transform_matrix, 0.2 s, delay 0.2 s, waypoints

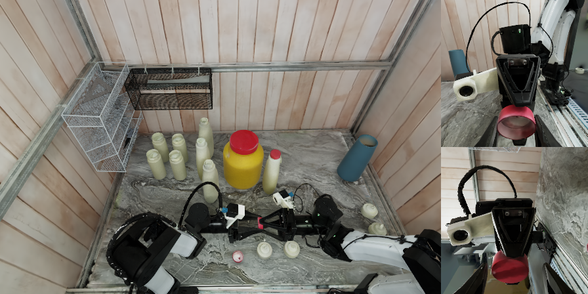R 175 1 185, 0 100 -7, 4 -7 -100, 62. L 179 18 187, -1 -100 6, -100 1 -3, 38. Camera -139 101 911, 66 4 -75, 3 -100 -3
right matrix: 0.999 0.037 -0.005 0.175 0.007 -0.067 0.998 0.001 0.037 -0.997 -0.068 0.185; gripper: 0.062
left matrix: -0.034 -0.999 -0.008 0.179 0.063 0.005 -0.998 0.018 0.997 -0.034 0.063 0.187; gripper: 0.038

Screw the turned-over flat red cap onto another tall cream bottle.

right matrix: 0.999 0.033 0.018 0.178 -0.016 -0.058 0.998 0.003 0.034 -0.998 -0.057 0.190; gripper: 0.061
left matrix: -0.035 -0.999 0.006 0.180 0.066 -0.008 -0.998 0.018 0.997 -0.035 0.066 0.187; gripper: 0.000
